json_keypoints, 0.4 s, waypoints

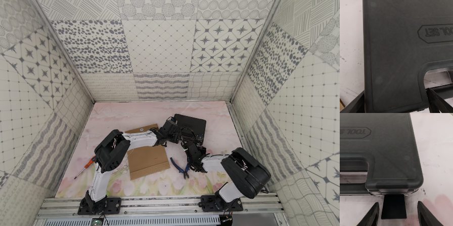R 299 -223 42, 75 -25 -61, -30 -95 1, 56. L 385 -77 56, 55 -37 -75, -44 -89 11, 80. Camera -110 -42 874, 64 -1 -77, -2 -100 0
{"right": {"points": [209.0, -193.2, 115.3, 310.8, -186.7, 41.4, 287.6, -259.2, 42.3]}, "left": {"points": [319.3, -32.7, 145.8, 363.2, -121.5, 61.4, 407.5, -32.0, 50.1]}}

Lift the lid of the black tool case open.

{"right": {"points": [200.0, -182.2, 136.2, 310.6, -165.5, 81.5, 299.5, -230.8, 79.2]}, "left": {"points": [337.3, -34.3, 187.1, 362.0, -113.4, 87.7, 401.0, -25.5, 74.7]}}
